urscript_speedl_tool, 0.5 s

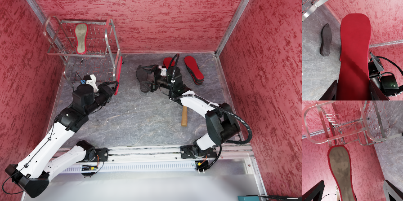R -33 701 510, -88 15 44, 2 96 -28, 95. L -169 651 408, 49 35 80, 46 -88 10, 48. Camera 955, 1 89 46, 100 -1 0

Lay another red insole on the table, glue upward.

speedl(in_tool([0.000, 0.000, 0.000, 0.00, 0.00, 0.00]), a=5) # right
rq_move(1) # right
speedl(in_tool([0.014, -0.082, 0.083, -0.02, 0.00, -0.65]), a=5) # left
rq_move(166) # left
